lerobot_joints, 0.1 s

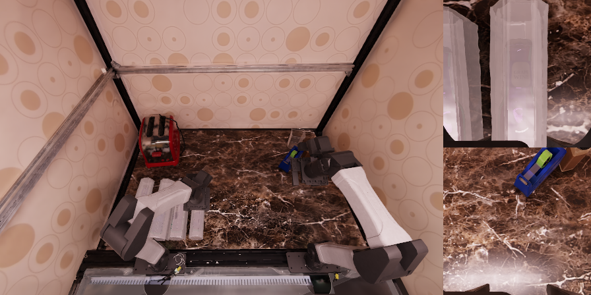R joints 10 73 77 -71 4 9, 238 -268 204, 41 -1 -91, -1 -100 0, 74. L joints -34 87 48 -39 -8 -32, 207 167 23, 25 0 -97, -1 -100 0, 62. Camera -125 62 876, 64 -1 -77, -1 -100 0
{"right_j1.pos": 9.6, "right_j2.pos": 73.1, "right_j3.pos": 77.5, "right_j4.pos": -70.8, "right_j5.pos": 4.0, "right_j6.pos": 9.4, "right_grip.pos": 100, "left_j1.pos": -33.7, "left_j2.pos": 86.6, "left_j3.pos": 47.6, "left_j4.pos": -38.8, "left_j5.pos": -8.0, "left_j6.pos": -32.4, "left_grip.pos": 84}

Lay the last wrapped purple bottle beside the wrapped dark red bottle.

{"right_j1.pos": 9.6, "right_j2.pos": 73.1, "right_j3.pos": 77.5, "right_j4.pos": -70.8, "right_j5.pos": 4.0, "right_j6.pos": 9.4, "right_grip.pos": 100, "left_j1.pos": -33.8, "left_j2.pos": 84.8, "left_j3.pos": 48.0, "left_j4.pos": -40.0, "left_j5.pos": -8.2, "left_j6.pos": -32.5, "left_grip.pos": 100}
